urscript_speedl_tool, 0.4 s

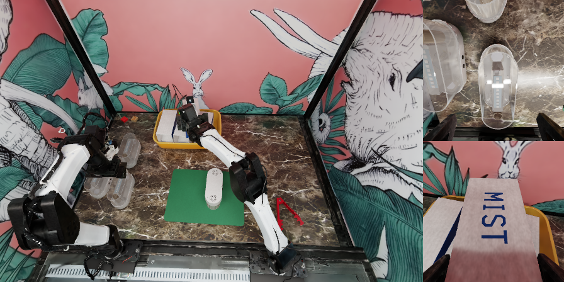R -92 693 662, -12 51 85, 99 0 14, 94. L -402 732 381, -1 100 8, 100 2 -3, 94. Camera 878, 0 80 60, 100 0 0

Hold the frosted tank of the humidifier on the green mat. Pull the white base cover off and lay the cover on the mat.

speedl(in_tool([0.034, 0.007, -0.071, -0.04, 0.05, 0.04]), a=5) # right
rq_move(0) # right
speedl(in_tool([0.000, 0.000, 0.000, 0.00, 0.02, 0.00]), a=5) # left
rq_move(0) # left
